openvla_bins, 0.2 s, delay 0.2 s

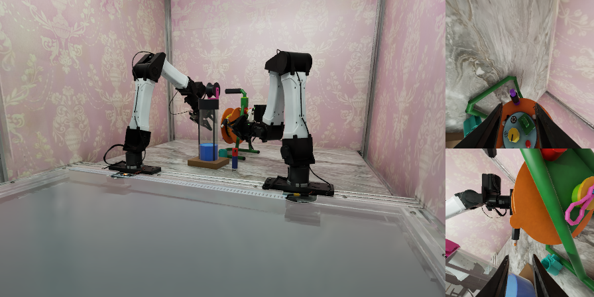R 40 -91 1127, -63 -12 77, 54 64 54, 35. L -52 -122 1346, 57 69 45, 51 -72 47, 50. Camera 273, 0 -98 -19

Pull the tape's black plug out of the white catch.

128 127 128 128 129 129 92 128 137 124 106 157 94 137
